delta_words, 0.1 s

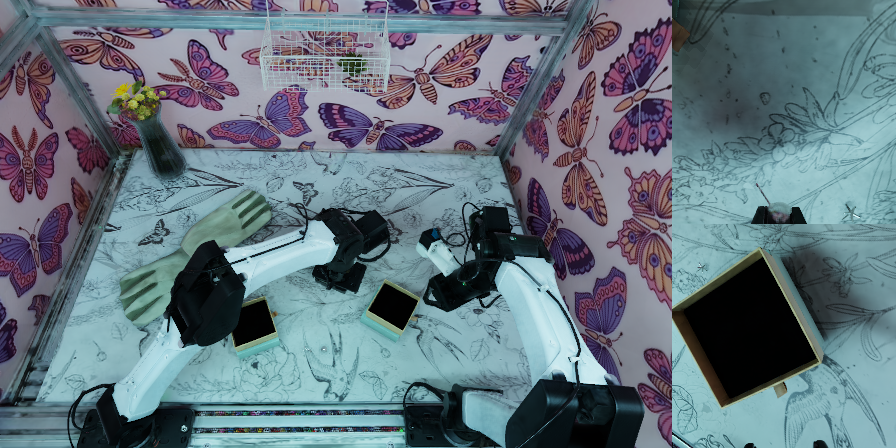R 212 711 312, -34 93 13, 84 24 50, 27. L 25 810 380, 0 100 7, 92 3 -38, 12. Camera 851, 2 83 56, 100 -3 0

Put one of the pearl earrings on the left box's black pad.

R right 0 L right 2 up 16 away 1 tipaway 1 tipright 1 close 3
